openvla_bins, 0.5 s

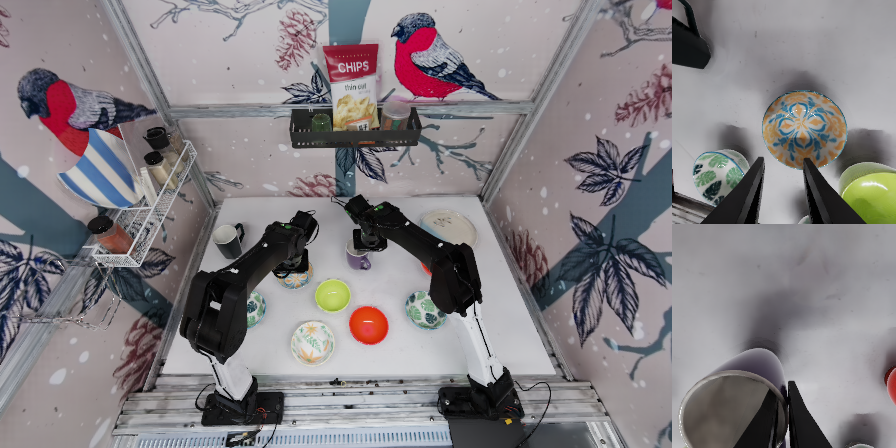R 109 76 969, 5 36 93, 100 -4 -3, 8. L -147 136 888, -21 41 89, 98 1 22, 37. Camera 881, -1 -65 -76

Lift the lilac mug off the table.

128 130 131 128 127 128 104 128 128 128 128 128 128 103
